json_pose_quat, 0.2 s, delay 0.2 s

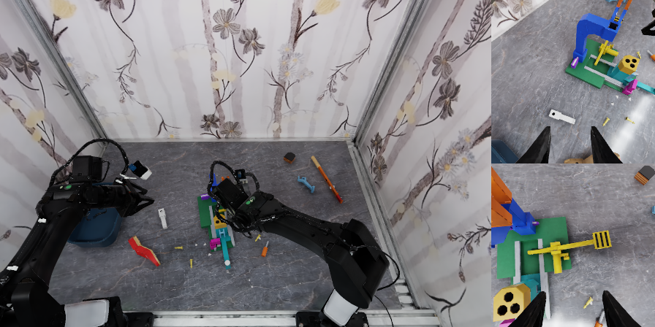R 314 -58 153, 61 0 -80, 9 -99 6, 54. L 311 237 215, 45 -54 -71, -76 -65 1, 37. Camera -128 -65 903, 64 0 -77, 0 -100 0
{"right": {"position": [0.314, -0.058, 0.153], "rotation": [0.016, 0.946, 0.054, 0.319], "gripper": 0.054}, "left": {"position": [0.311, 0.237, 0.215], "rotation": [0.163, 0.840, -0.387, 0.344], "gripper": 0.037}}

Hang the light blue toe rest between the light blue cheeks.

{"right": {"position": [0.343, -0.109, 0.172], "rotation": [0.047, 0.966, 0.033, 0.251], "gripper": 0.049}, "left": {"rotation": [0.164, 0.839, -0.387, 0.344], "gripper": 0.038}}
